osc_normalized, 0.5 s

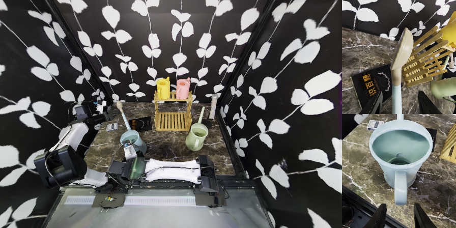R 133 145 206, 63 34 -70, 46 -89 -1, 41. L 411 327 236, 70 -62 -36, -32 -72 62, 50. Camera -55 -58 799, 64 -1 -77, 0 -100 1

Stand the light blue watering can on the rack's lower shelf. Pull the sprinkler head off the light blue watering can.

[0.059, 0.035, -0.067, -0.003, -0.002, 0.004, 0.09, 0.089, -0.074, -0.043, 0.004, 0.012, 0.009, -0.09]
